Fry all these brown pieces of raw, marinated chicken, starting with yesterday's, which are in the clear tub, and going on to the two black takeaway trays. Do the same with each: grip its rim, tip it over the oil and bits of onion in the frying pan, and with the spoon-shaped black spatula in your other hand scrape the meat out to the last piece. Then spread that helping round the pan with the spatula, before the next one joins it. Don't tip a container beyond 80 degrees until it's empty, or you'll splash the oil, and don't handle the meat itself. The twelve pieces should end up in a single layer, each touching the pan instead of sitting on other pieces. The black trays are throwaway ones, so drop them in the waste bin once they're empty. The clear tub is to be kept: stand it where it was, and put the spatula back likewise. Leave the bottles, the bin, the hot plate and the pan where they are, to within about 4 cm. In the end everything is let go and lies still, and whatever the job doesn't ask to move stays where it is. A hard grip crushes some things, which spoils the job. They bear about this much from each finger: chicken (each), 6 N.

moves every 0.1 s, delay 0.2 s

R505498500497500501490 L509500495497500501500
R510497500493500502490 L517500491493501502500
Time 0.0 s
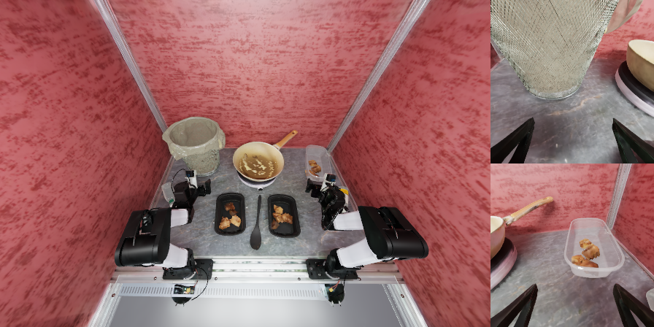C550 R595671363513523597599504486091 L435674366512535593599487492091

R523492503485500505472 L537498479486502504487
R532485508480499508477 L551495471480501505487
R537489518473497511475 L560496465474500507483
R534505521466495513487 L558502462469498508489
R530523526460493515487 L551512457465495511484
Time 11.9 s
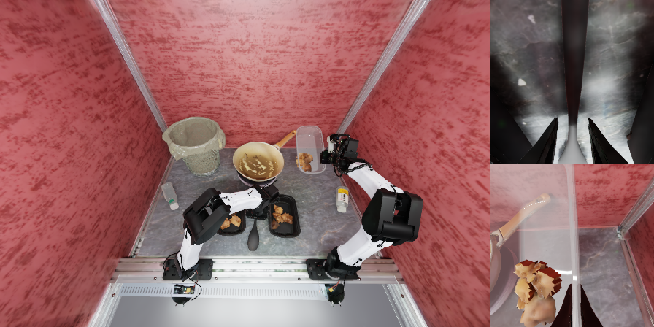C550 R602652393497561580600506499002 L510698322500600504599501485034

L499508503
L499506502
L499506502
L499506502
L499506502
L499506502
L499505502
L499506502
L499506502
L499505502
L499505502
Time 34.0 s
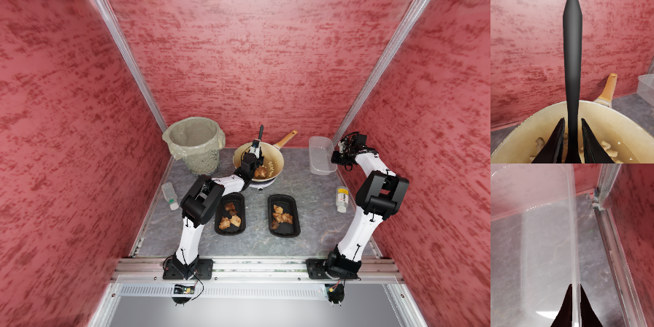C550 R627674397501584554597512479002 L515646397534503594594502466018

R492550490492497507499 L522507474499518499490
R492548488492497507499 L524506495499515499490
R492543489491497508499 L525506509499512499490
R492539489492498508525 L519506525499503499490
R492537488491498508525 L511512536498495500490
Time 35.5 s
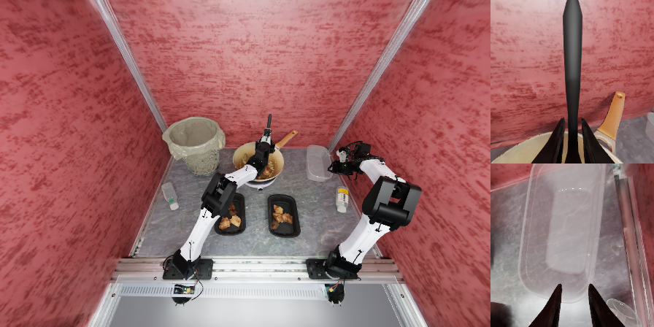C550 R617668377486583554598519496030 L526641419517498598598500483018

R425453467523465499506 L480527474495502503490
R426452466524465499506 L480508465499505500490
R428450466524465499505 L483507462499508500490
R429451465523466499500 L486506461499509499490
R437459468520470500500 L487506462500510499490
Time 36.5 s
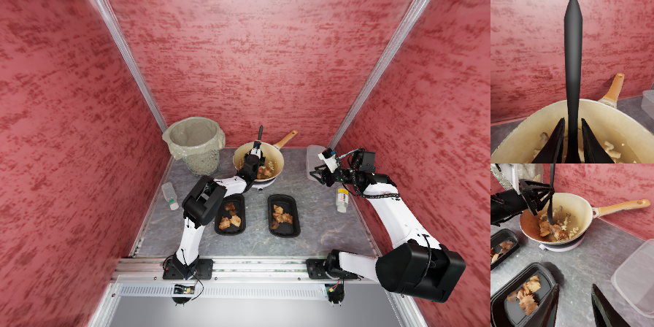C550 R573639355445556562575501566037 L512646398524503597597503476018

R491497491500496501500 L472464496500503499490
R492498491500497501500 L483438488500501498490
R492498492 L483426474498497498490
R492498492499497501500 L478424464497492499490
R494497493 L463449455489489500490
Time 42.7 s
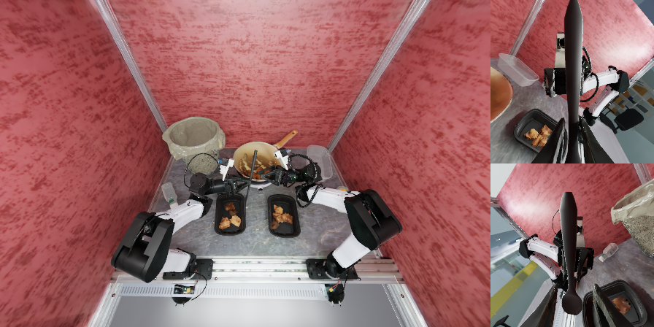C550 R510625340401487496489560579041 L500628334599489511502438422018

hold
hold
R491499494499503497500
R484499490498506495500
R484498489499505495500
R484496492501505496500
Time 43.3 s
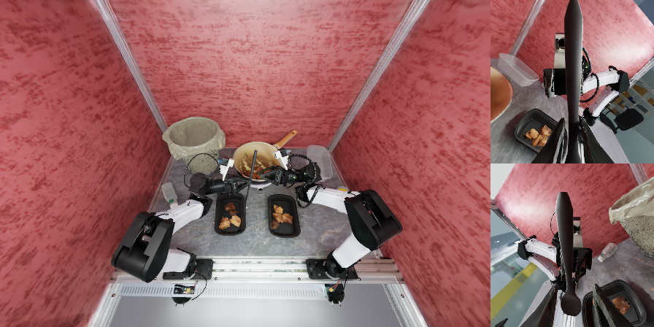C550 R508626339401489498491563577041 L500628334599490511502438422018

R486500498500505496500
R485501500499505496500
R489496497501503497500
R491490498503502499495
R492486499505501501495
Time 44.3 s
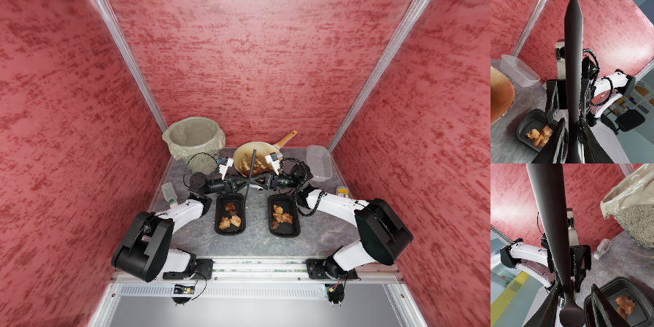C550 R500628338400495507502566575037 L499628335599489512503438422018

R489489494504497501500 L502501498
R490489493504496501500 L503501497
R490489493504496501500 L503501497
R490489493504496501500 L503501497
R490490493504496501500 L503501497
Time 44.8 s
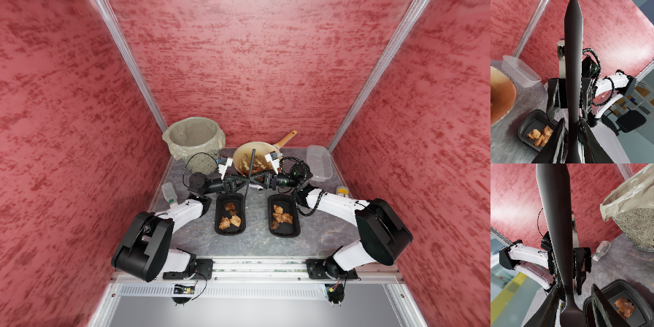C550 R500627338400495507502565576037 L499628335599489513504438422018

R491491493504496501500 L503502497
R491491492503496501500 L503502497
R491492492503496501500 L503502496
R491492492503496501500 L503502496
R491492492503496501500 L503502496
R491492492503496501500 L503502496
R491492492503496501500 L503502496
R491492492503496501500 L503502496
R491492492503496501500 L503502497
R496491493503496501510 L503502496
R501491493503496501510 L503502496
R502491492503496501506 L503502497
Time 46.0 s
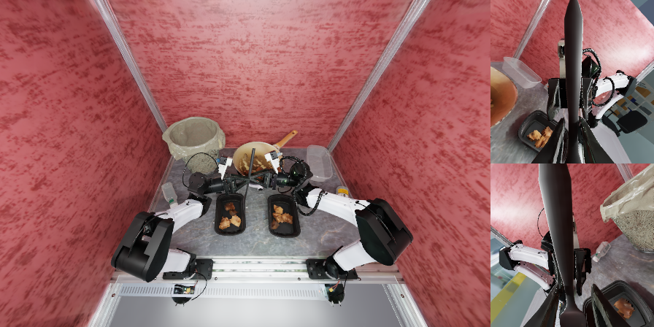C550 R500626339400495508503565576040 L499628335598489513504438421018

R505489498503497501500 L499502500
R506486501503497501500 L497502502
R502486501503497501500 L497502502
R499486501503498501500 L498502501
R499489500503498501500
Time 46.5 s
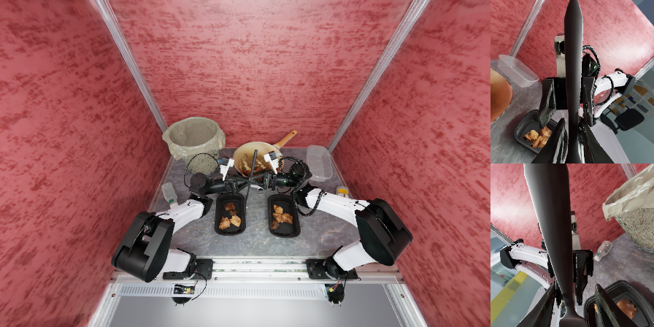C550 R499625337400495505501565576046 L500628334599489511502438421018

R498492500
R497493500
R497493500
R498495500
R499496501
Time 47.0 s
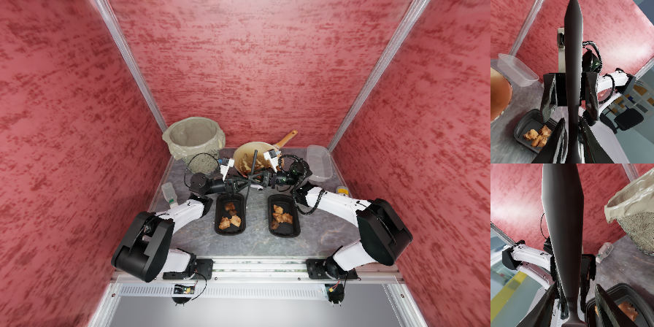C550 R498624338400494505500564577046 L500628334599489511502438422018

R500496501
R500495501
R500495501
R500495501
R501498500
hold
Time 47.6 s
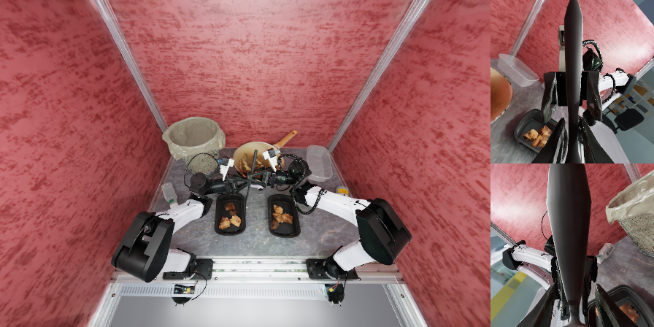C550 R497623338400494505500563578046 L500628334599489511502438422018

hold
hold
hold
hold
hold
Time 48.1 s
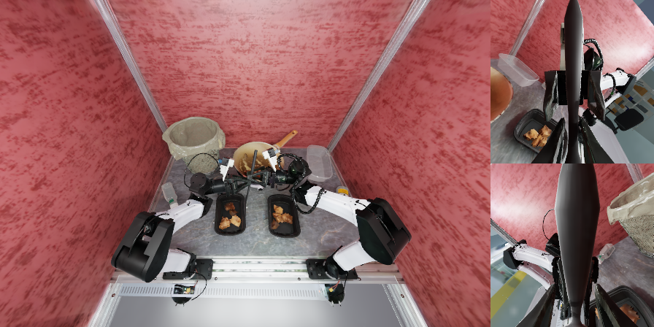C550 R497623338400494503499563578046 L500628334599489511502438422018

hold
R500501501500501500486
R500501501500501500486
R500501501500500500460
R500501500500500500468
R500500500500500500484
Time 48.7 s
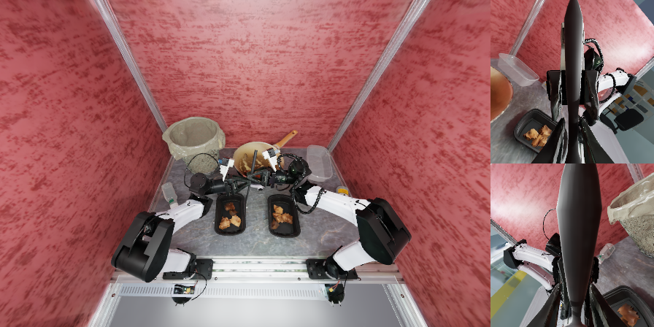C550 R497623338400494504499563578017 L500628333599489511502438422018

R500500500500500500485
R500500500500500500485
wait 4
L500499501500499500519
L500499501500499500519
L500499501500500500517
hold
hold
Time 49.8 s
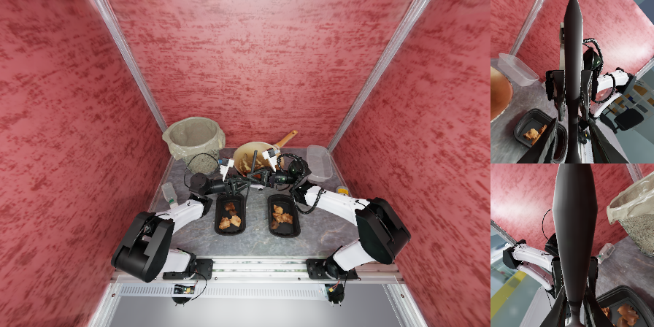C550 R497623338400494504499563578017 L500628333599490511502438422036

hold
L493500500
L486501499
R505500500 L474503497
R510500500 L466504491
R512498510500507500490 L472505496498499500500
R511495519501513499490 L483505502496496501500
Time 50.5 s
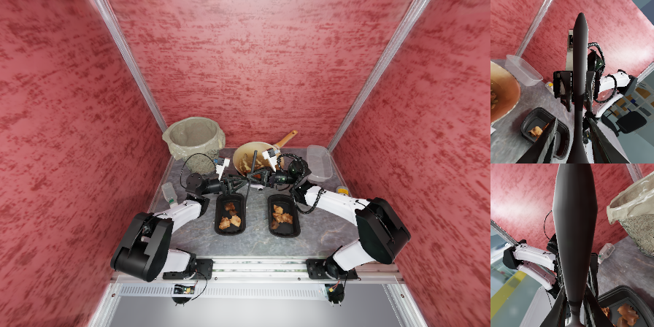C550 R498623338400494503499563578017 L491630336598490516506436423036

R514492533502524497490 L488512512490490503500
R518487545503533495490 L486521522484484505500
R527482553505539493490 L480535528479478509500
R533479557507542491490 L476547530476476512500
R541483554507543487490 L472557523474476516500
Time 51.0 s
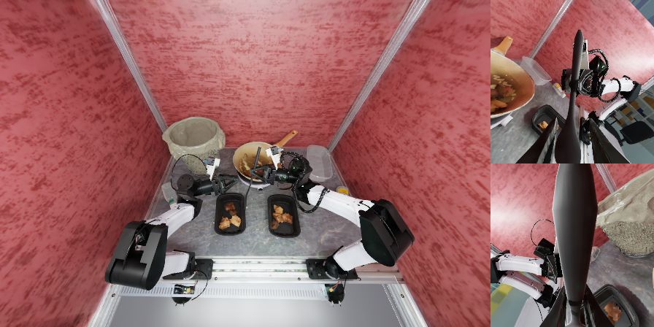C550 R501624349404500526521562576017 L485632340595494530518430430036

R547488550506543484490 L470563515473477518500
R555491543505543481490 L468567503473479521500
R560491538505542479490 L467568493473482523500
R566490530505542476490 L465570480472485525500
R571488524504541474490 L464571470471488526500
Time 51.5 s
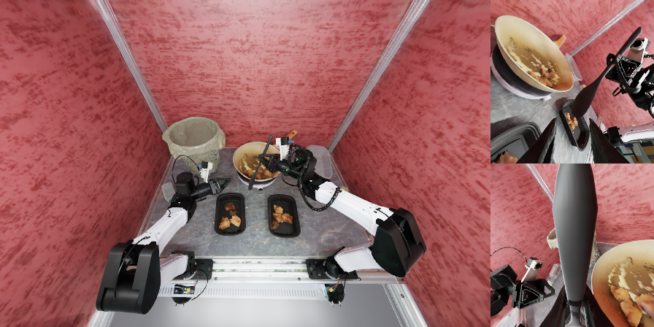C550 R517622368432516572569546555017 L473651345578529555553422466036

R575487514503539472490 L464568456469492527500
R580485508502539471490 L464565445468495527500
R575485500502535472490 L468555440470499525500
R569484495501531474490 L473546440472501522500
R555485492501524480490 L481533449477503516500
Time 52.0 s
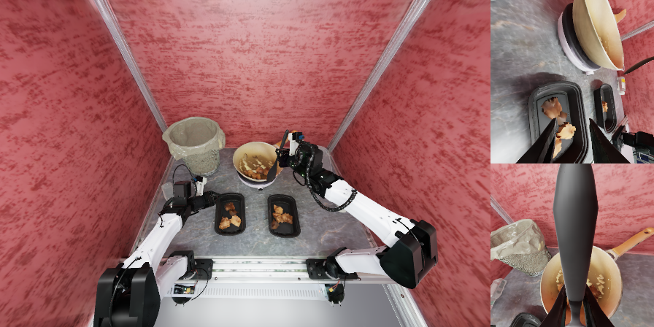C550 R538622373472531591595519523017 L460671333558565549576435495036

R544484492501518485490 L486524459482503511500
R530484494502512491490 L492514473488503506500
R520483495503508496490 L497508484492502503500
R513481496505506499490 L501504490495502501500
R510480497505504501490 L502502494496501500500
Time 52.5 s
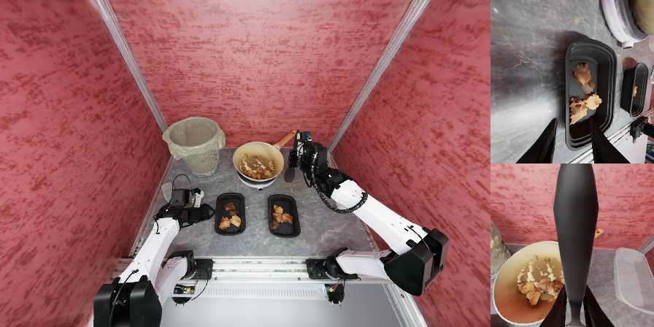C550 R551623372496537593600498505017 L455679320548581535585448504036

R509479497506504501490 L503501496497501499500
R508479497506503502490 L503500496497501499500
R507480498505503502490 L502499497
R504485499504502502490 L502499499
R502493501 L502499500
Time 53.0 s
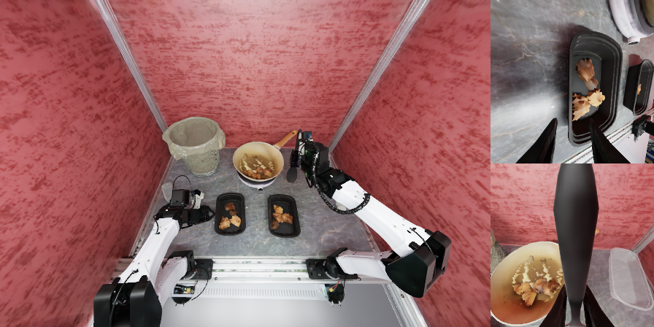C550 R553620371498535594600498502017 L454680318547582532586449506036

hold
R499503501
R499503501
R499503501
R499503501
R499503501
R499503501
R499503501
R499503501
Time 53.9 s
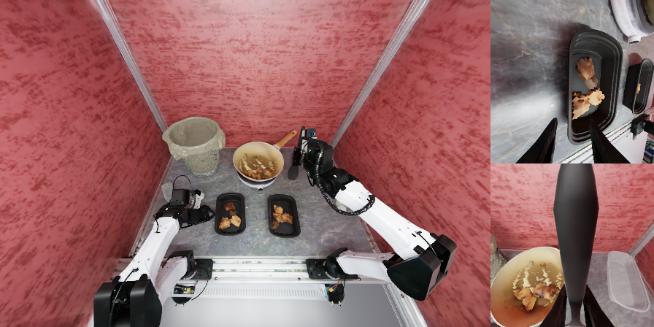C550 R554617371499532595600498501017 L454679318548582532585448506036

R499503501
R499504501
R499504501
R499504500
R499504500
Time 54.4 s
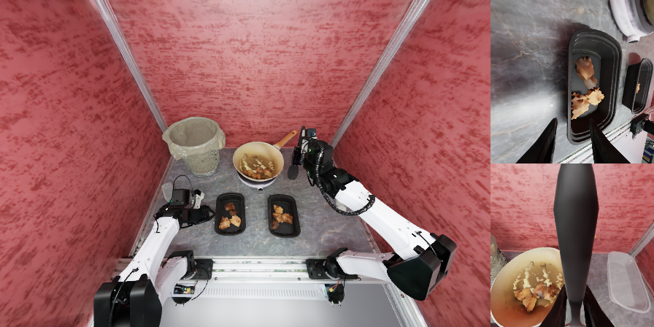C550 R554616371499532595600499501017 L455679318548582531585448506036

R499505500
R491503509500499500490 L502506505500501500495
R482501517501498501490 L505512509500501500495
R463496536504496503490 L507517512501502500500
R449483550508495506490 L508518514
R436479548511490507490 L507519512
R434483539512487507490 L507520510
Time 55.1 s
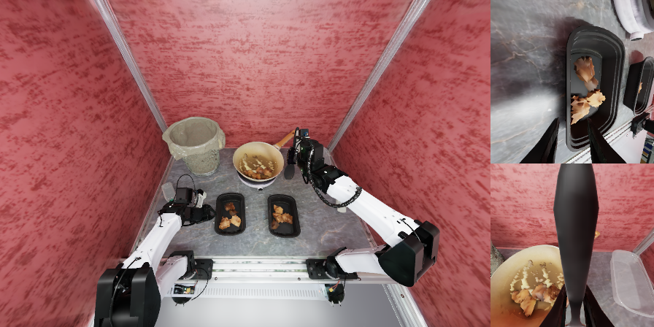C550 R547623381498535594600498503017 L457683321549582529585448504032

R438501516509481503490 L505518509
R440518501506476499490 L503516508502498501500
R453526492505478497490 L501514507502498502500
R465532490504482497490 L500514506502498502500
R477533494504488498490 L501514504502498502500
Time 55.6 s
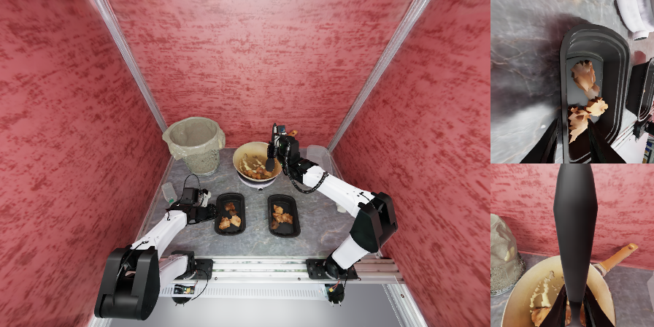C550 R526629389479528593598502522017 L461688324551581528584446503032

R484531497504492499490 L500515503501498502500
R484515511504496500490 L499512502501498502500
R482510522502498499490 L497509502501497503500
R481507532 L496507501501497503500
R483505536499500497490 L495507499501498503500
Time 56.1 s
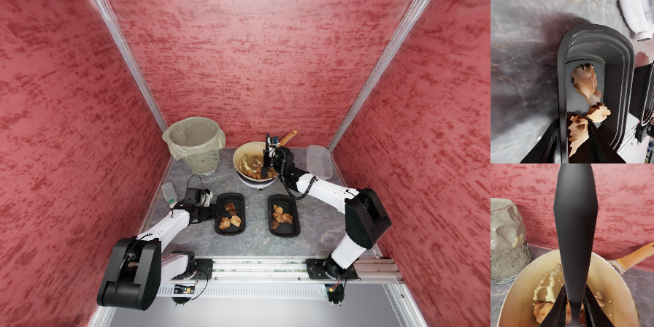C550 R521639391473525593596501528017 L462690325551581529584446502032

R487505536498500497490 L495508498500498502500
R492505537498501497490 L495508498500498502500
R496506538497501496490 L495506499
R496506538497500496490 L497503501
R495506538497500496490 L498501501
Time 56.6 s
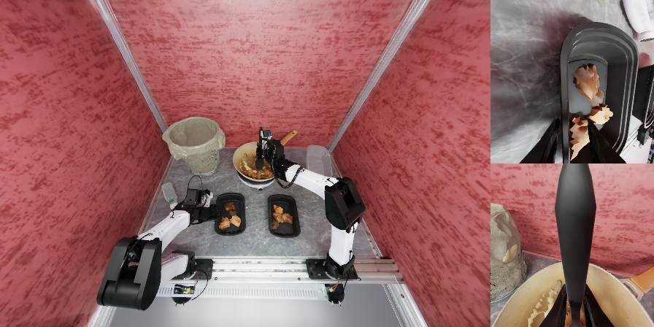C550 R515639406474522594596501526017 L462692324550582529585447503032

R494506537496499496490
R493507537496499496490
R493507536496499496490
R495491526496499496490
R497474517496498496490
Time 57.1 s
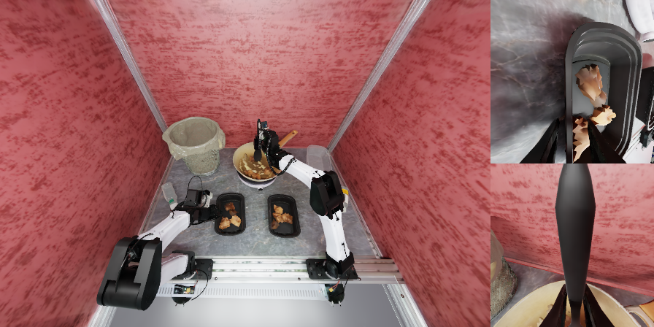C550 R513639423477522595597501524017 L461692325549582530585448503032

R509462493496500498490
R519455474497502500490
R535466452495506501490
R546462438496508504490
R553453432500511507490
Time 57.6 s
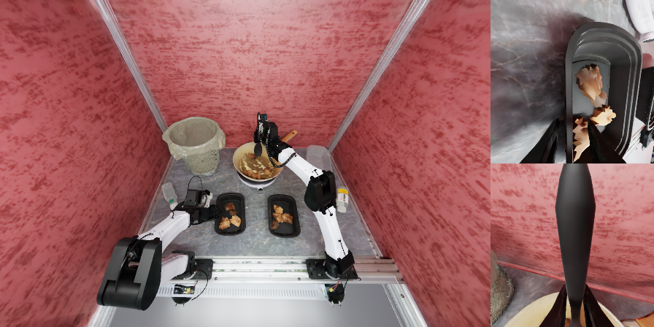C550 R516635422479529593597500522017 L461692325549582530585448503032

R555445434504513509490
R555447436505514509490
R555455437504514509490
R553467436502512505490
R551476433500510500490
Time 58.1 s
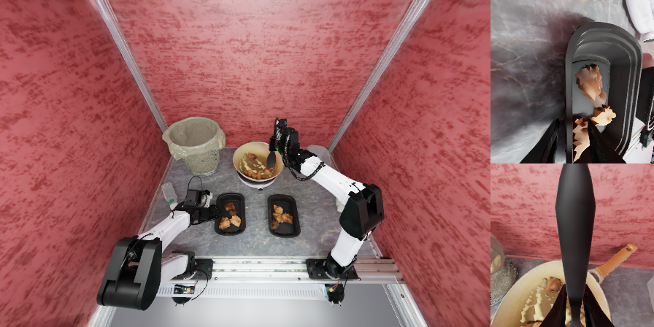C550 R536624396489532594599507509017 L461692325549582530585448503032

R541489439498506493490
R531497445497503487490
R518502466497501488490
R509506481496500490490
R503505491497500493490
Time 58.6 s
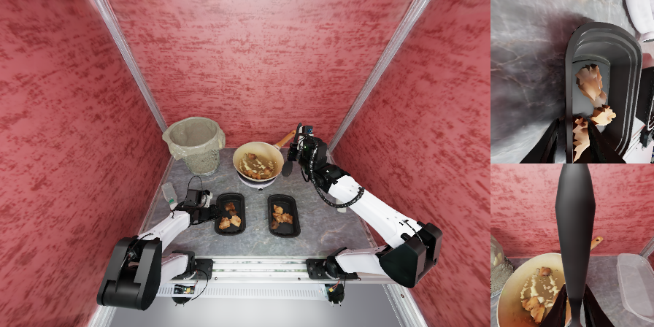C550 R552617375498530595600505501017 L461692325549582530585448503032

R501504493497500495490
R501503494498499496490
R500501494498499496490
R500500495499499497490
R500498495
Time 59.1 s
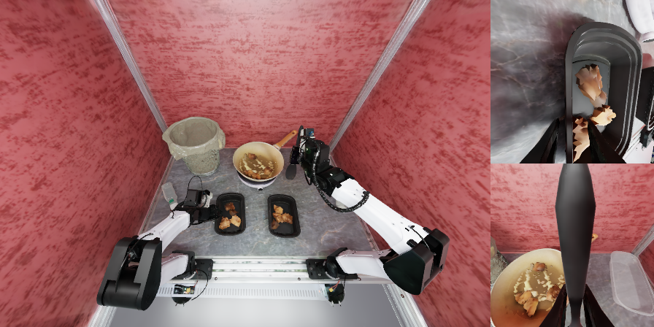C550 R553619374499533595600500501017 L461692325549582530585448503032

R501496497
R501496498
hold
hold
hold
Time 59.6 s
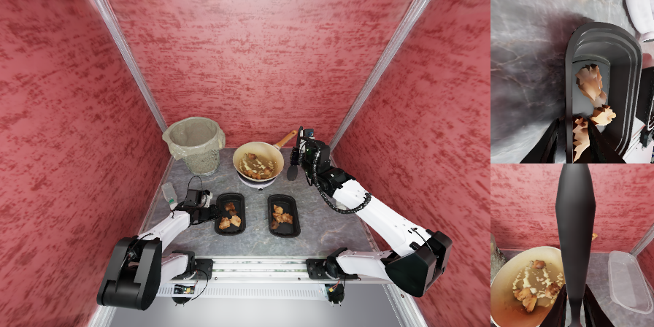C550 R553618372499533594600498501017 L461692325549582530585448503032

hold
L500500500500500500469
L500500500500500500469
L500500500500500500488
L498501500500500502495
L498501500500500502495
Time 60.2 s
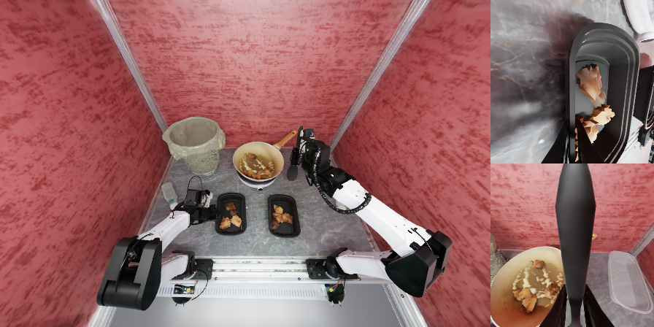C550 R553618372499533594600498501017 L462692325550581530584447503006

L498501500500500502495
L497489498
L497477496
L499452497503501502495
L504431502506502501495
L511414518514505498495
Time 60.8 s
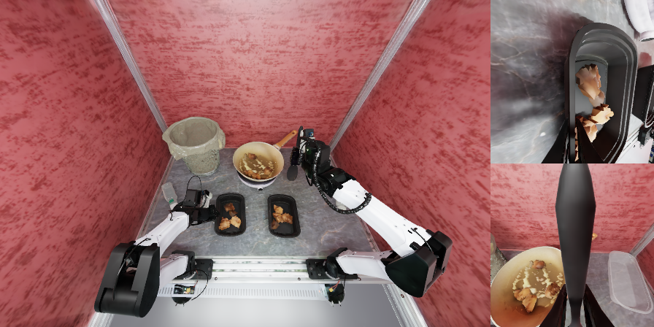C550 R553618372499533594600498501017 L460688322547584529586450506006

L517409528519507497495
L521417536520508498495
L522423542521508499495
L524430552522507501495
L525433561524506501495
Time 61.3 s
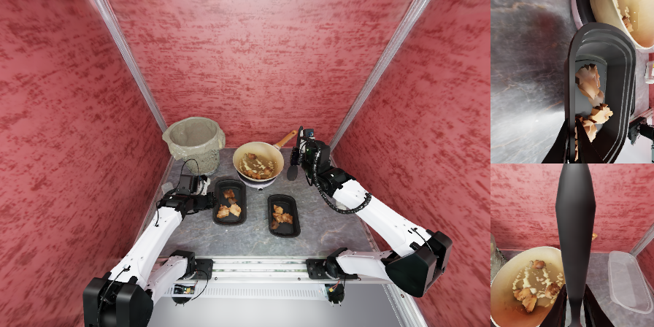C550 R553618372499533594600498501017 L464660331546579541588453492006

L527438571525505502495
L528439579527504502495
L530441589530503502495
L532440594532502502495
L533439597534501502495
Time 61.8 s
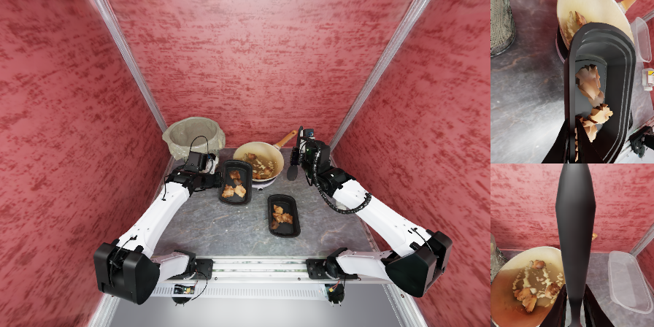C550 R553618372499533594600498501017 L471647353542577549591463480006

L534437598534501502495
L534435597535501501495
L533432597535501501495
L531437595537500500495
L529442592538500498495
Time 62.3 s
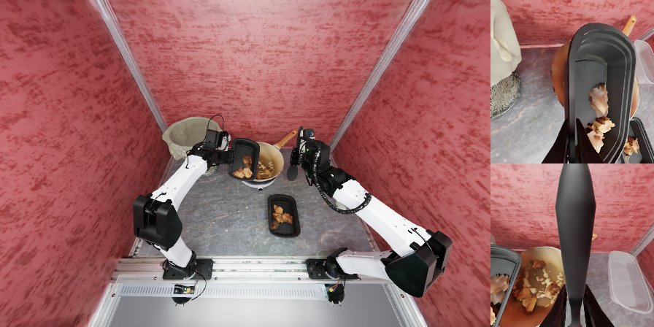C550 R553618372499533594600498501017 L481640386536569563593478471006

L527454583541500494495
L525459578544500490495
L522457563542500488495
L518452550540500486495
L513444533533500487495
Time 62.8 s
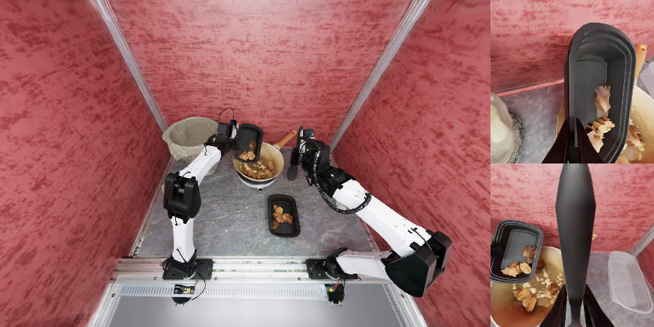C550 R553618372499533594600498501017 L487646414533552579594489467006

L510437522529501488495
L509433515526501490495
L508436513523501490495
L507442511521501491495
L506444510520501491495
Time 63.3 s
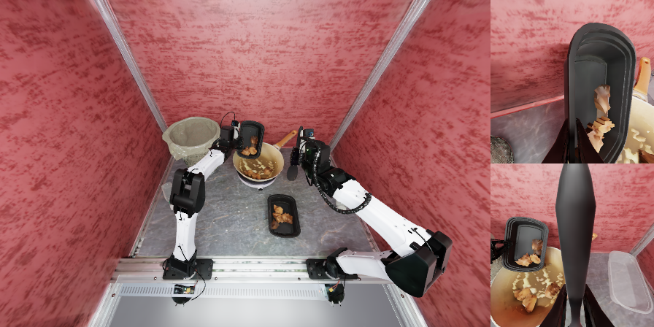C550 R553618372499533594600498501017 L489646420534541584594490466006

L506445509519501492495
L506449508518501493495
L505454506515501493495
L504458505514501494495
L504464504512501495495
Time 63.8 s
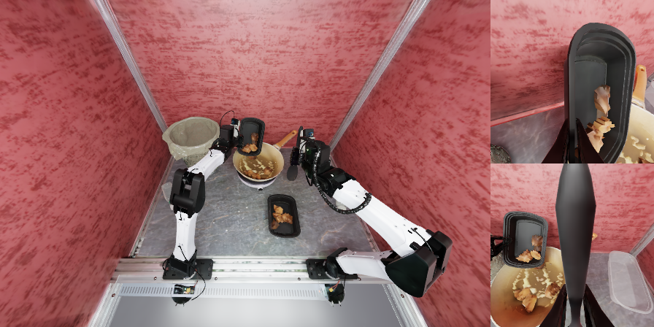C550 R553618372499533594600498501017 L490641421536533587593490465006

L503472502509500496495
L501480501506500497495
L501487499503500498495
L500492499
L500494498
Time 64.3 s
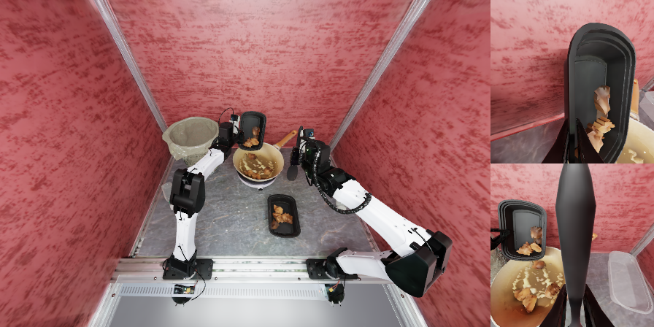C550 R553618372499533594600498501017 L491634423537525589593490464006

L500495498
L500496498
L500496498
L500497498
hold
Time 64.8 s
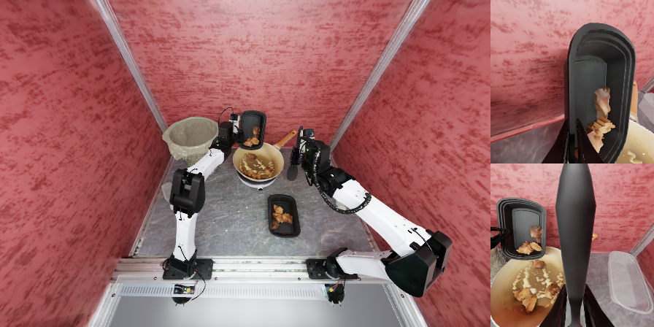C550 R553618373499533594600498501017 L491633423537524590593490464006

hold
L500503500
L499505501
L500504500
L500504500
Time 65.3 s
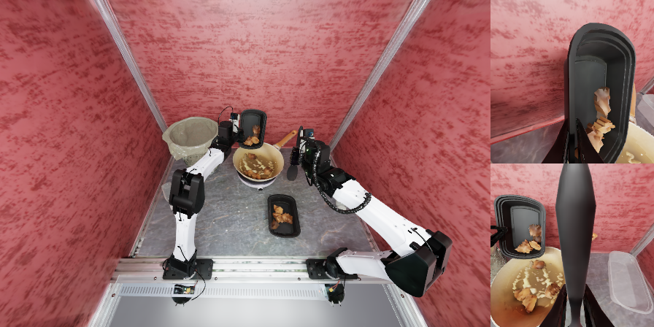C550 R553618373499533594600498501017 L491632423538523590593490464006

L499504501
R495494506502500501490 L500508500502500500495
R490487513505499503490 L500512499504501500495
R477470528512498506490 L500516498506502500495
R467450540519496509490 L501520497507503501495
R459432549526495513490 L501518497508503501495
R458424550529495514490 L500514498510503501495
R458423549530494515490 L499510498510502500495
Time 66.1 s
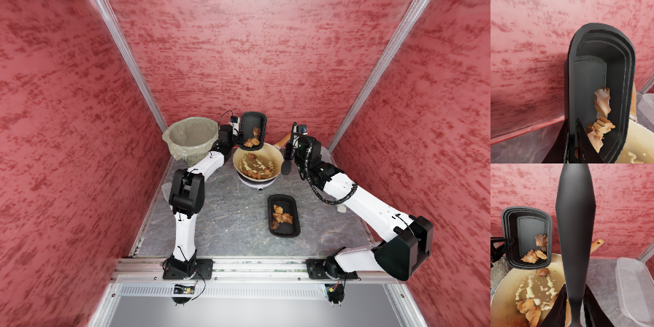C550 R544614384496524597600503504017 L491636422539520590592490462006

R458424548530494514490 L499510499510502501495
R462435543531495513490 L498510500508501501495
R466447539532496511490 L498511500506501501495
R474469532533499509490 L497513501504501502495
R481482528535501507490 L497519501
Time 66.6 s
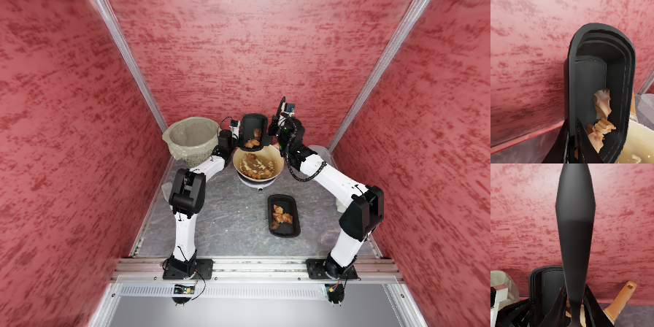C550 R528596406491490599598517511017 L492635421542509590591493459006

R489488521529501505490 L497522501
R496485515524502504490 L497522501
R502475509519501504490 L496524501497499503495
R504468507515500504490 L498525501496500502495
R505481510504499501490 L501524500495501502495
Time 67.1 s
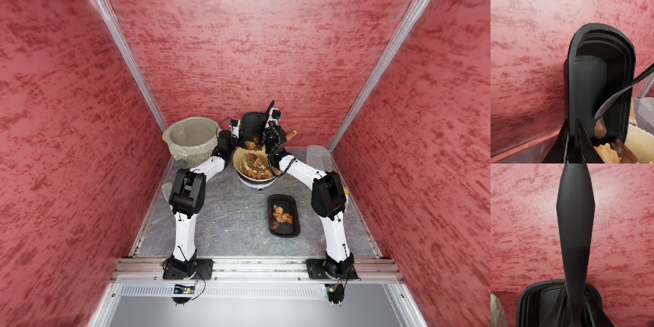C550 R520603418493467594597519514017 L491633421541505591591495459006

R504500515493497498490 L505524499494502502495
R503516520485496496490 L506524499494502503495
R500527523479495495490 L505521500495502502495
R499535517481495495490 L504517501495501502495
R497542510484496495490 L503515501496501501495
